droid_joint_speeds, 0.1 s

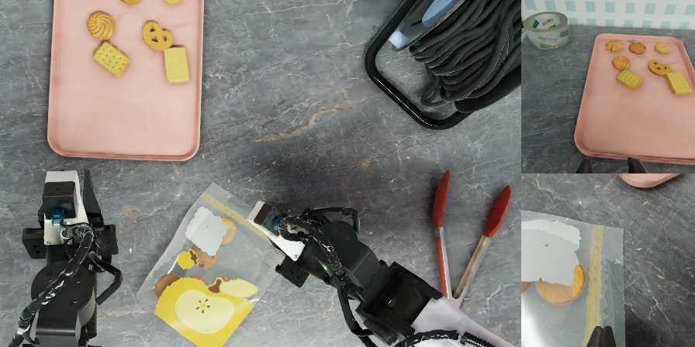R joints 49 103 48 7 -7 -6, 278 30 34, 38 57 -73, 84 -55 0, 2. L joints -6 63 19 20 -7 -2, 339 292 124, 91 3 -41, 3 -100 0, 24. Camera 293 209 854, 8 -21 -98, -1 -98 20

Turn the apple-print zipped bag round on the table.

[0.28, -0.09, -0.12, -0.03, 0.67, 0.72, 1.00, -0.26, -0.45, 0.12, -0.79, -0.05, -0.05, 0.76]
